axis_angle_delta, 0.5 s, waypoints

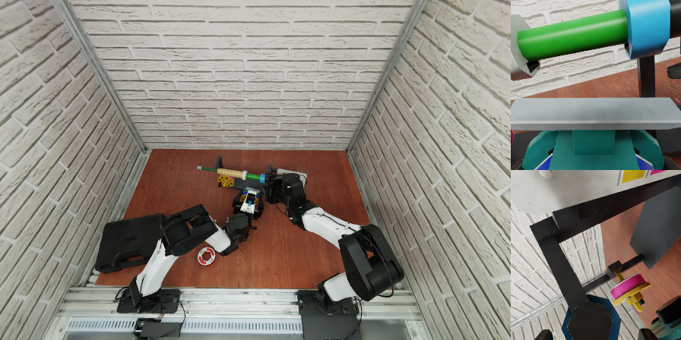R 393 -101 182, 78 49 -38, -49 11 -86, 55. L 377 -37 102, 98 -20 -1, -20 -96 -18, 79. Camera -112 -58 881, 63 0 -78, 1 -100 0

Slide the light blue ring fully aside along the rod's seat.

right position: -1.9 -0.7 1.0; rotation: -0.70 -0.31 0.64 0.6; gripper: 5.6
left position: 1.8 0.1 -0.7; rotation: 0.86 0.49 0.14 1.5; gripper: 6.8
